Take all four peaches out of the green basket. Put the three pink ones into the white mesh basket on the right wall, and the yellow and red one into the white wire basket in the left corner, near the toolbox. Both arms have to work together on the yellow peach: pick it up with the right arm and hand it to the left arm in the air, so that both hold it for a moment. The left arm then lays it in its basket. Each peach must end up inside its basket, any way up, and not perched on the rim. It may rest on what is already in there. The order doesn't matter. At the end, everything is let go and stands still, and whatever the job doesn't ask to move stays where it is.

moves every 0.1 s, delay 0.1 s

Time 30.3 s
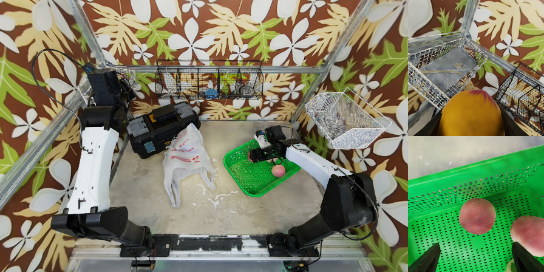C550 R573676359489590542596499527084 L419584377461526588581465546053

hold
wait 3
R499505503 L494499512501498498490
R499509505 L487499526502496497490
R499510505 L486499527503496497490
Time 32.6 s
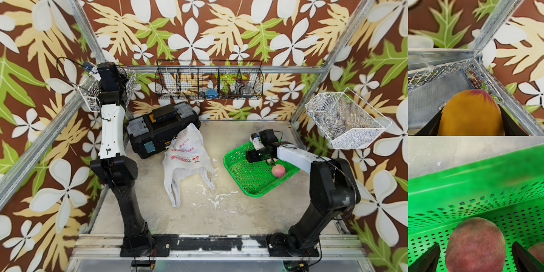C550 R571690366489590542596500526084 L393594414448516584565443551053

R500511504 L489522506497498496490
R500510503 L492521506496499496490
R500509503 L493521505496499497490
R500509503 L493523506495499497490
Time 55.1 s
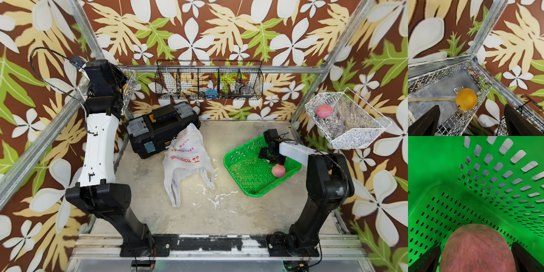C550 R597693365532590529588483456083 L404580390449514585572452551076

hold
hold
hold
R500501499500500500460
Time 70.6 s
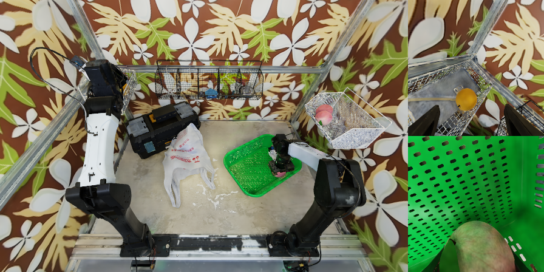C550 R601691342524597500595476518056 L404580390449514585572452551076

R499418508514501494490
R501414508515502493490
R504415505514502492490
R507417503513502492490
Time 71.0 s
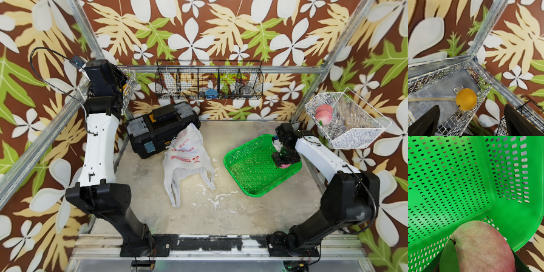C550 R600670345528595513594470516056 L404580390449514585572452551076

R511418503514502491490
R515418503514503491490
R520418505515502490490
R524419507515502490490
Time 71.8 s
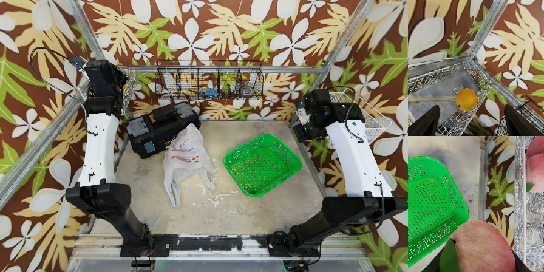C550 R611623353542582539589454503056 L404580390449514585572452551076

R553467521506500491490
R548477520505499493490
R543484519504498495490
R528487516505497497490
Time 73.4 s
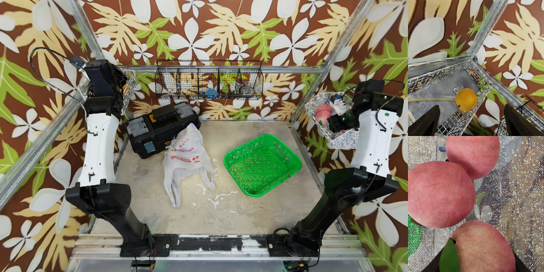C550 R648624363540583540590457501056 L404580390449514585572452551076

R507502510505499502490
R507501510505499502490
R505498511505499501490
R504496510505500500490
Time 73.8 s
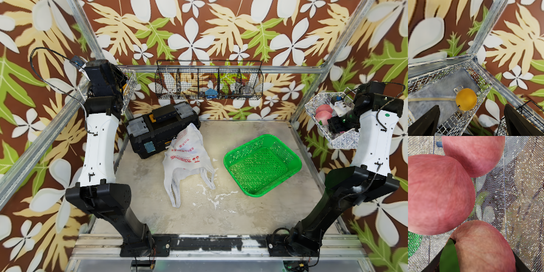C550 R650626364537584539591460501056 L404580390449514585572452551076

R504494510505500499490
R503491509506500499490
R503491509506500499490
R503491509506500499490
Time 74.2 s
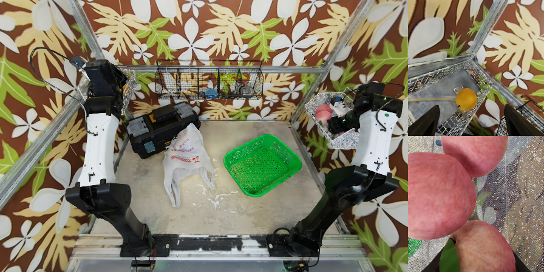C550 R650627364536585539592460501056 L404580390449514585572452551076

R503492508506500499490
R503493506504500499490
R502495503
R501497501
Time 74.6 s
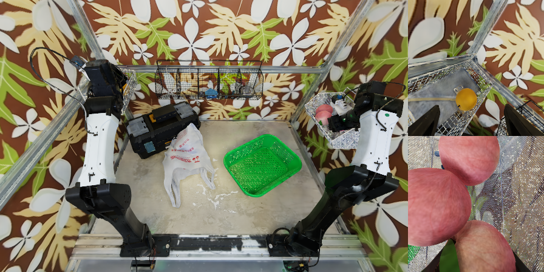C550 R650625366537583543591460500056 L404580390449514585572452551076

hold
hold
hold
R500500499500500500523
R500500499500500500523
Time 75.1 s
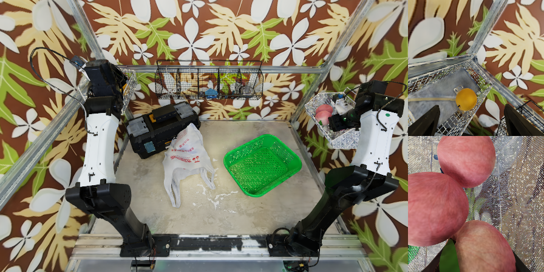C550 R651625366537582544591459500057 L404580390449514585572452551076

R500501499500500500519
hold
hold
hold
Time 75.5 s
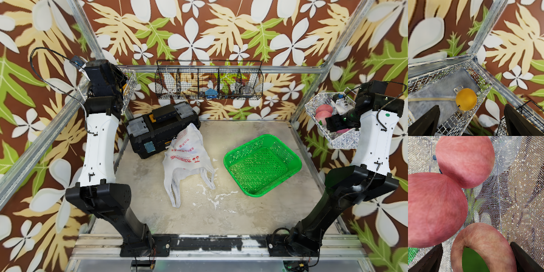C550 R651625367537582544591459500078 L404580390449514585572452551076

R491492497499502496500
R483483496499503493500
R477469494506505491500
R471455493513506490500
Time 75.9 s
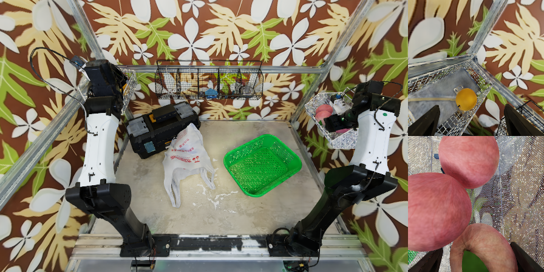C550 R649625367539582542590457500078 L404580390449514585572452551076

R470444483521508492500
R472436478527509493500
R475442473527510494500
R478450471525511495500
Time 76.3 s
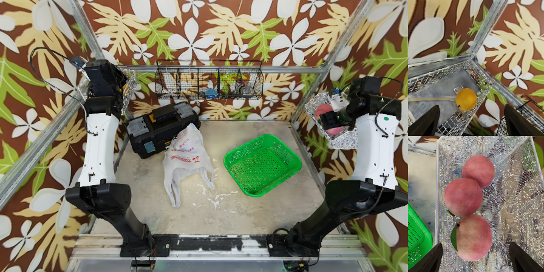C550 R637612362545572553587453490078 L404580390449514585572452551076

R488467482517509496500
R497481493511508498500
R504491502506506499500
R504498503503505499500
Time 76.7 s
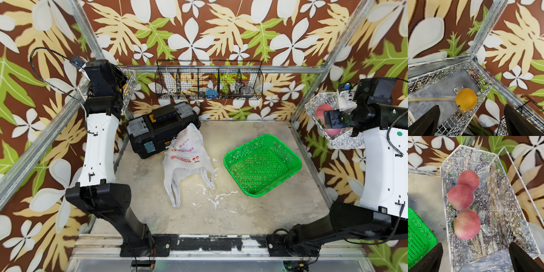C550 R632602355550561562585453478078 L404580390449514585572452551076

R502499503502503499500
R502499502501503499500
R501499502
R501499501
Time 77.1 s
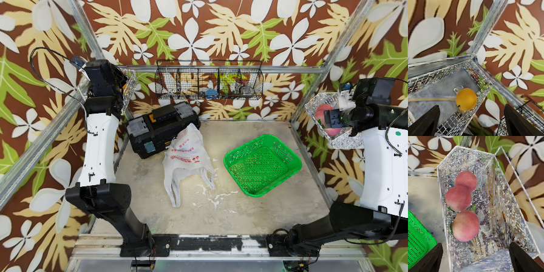C550 R633602356552560561584453475078 L404580390449514585572452551076

R501499502
hold
hold
hold
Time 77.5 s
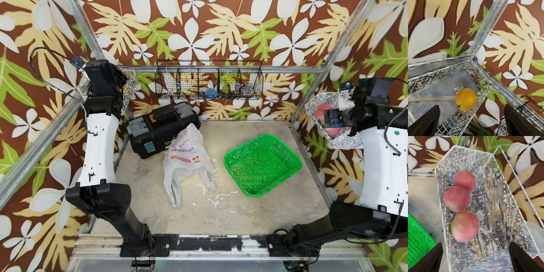C550 R633602356553560560584452474078 L404580390449514585572452551076

R499497499
R499497499
R499497499
R499497499
R500498499
hold
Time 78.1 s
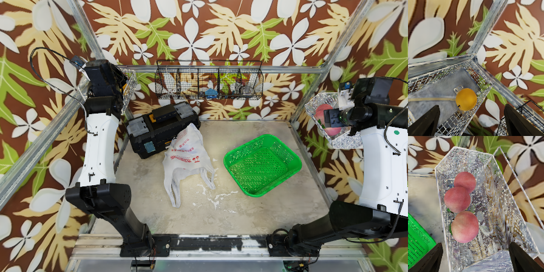C550 R633602356553559561584452474078 L404580390449514585572452551076

hold
hold
hold
hold
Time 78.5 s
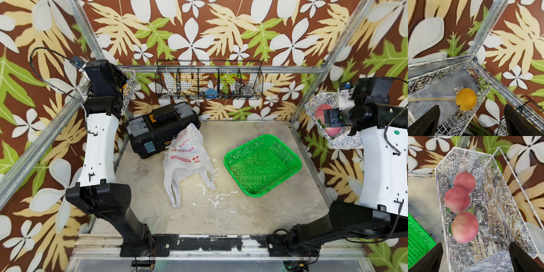C550 R633602356553559561584452474078 L404580390449514585572452551076

hold
hold
hold
hold
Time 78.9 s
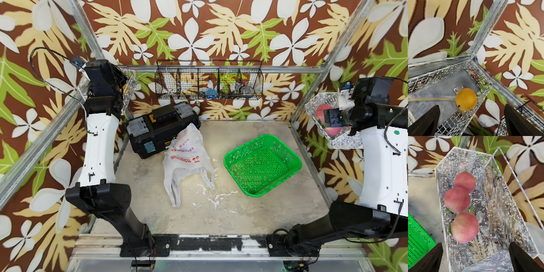C550 R633602356553559561584452474078 L404580390449514585572452551076

done
